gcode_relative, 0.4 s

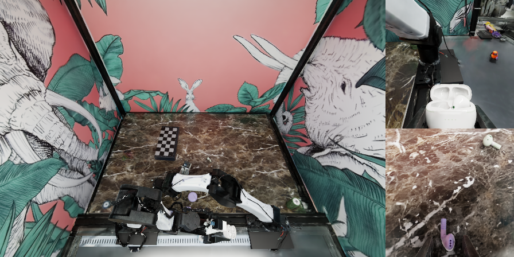R 233 86 14, 65 -32 -69, -42 -91 2, 31. L -42 -85 108, -12 -97 -22, -99 12 3, 49. Camera -121 62 880, 63 -1 -77, -1 -100 1

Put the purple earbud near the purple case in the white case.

T1 G91 G1 X0.2 Y0.1 Z2.5 A0.5 B-0.4 C0.3 S8.9
T2 G91 G1 X0.0 Y0.0 Z0.0 A0.0 B0.0 C0.0 S7.2
